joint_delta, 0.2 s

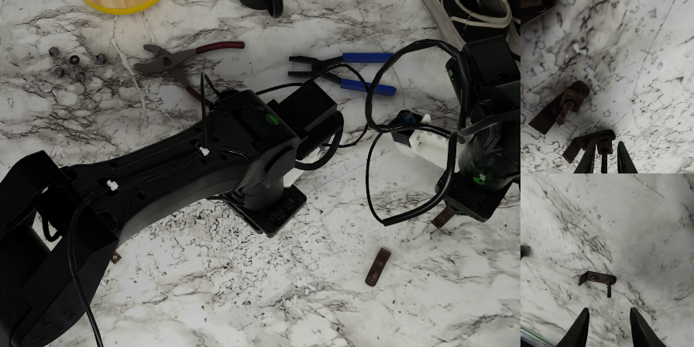R joints 15 93 63 -59 0 -40, 266 -231 67, 0 0 -100, 82 -57 0, 37. L joints -47 118 84 -57 1 -4, 254 25 24, -1 0 -100, -69 -72 1, 20. Camera -1 9 858, 35 2 -94, 1 -100 -1

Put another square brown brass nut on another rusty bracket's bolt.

R498520454566500492501 L502478540437500489501
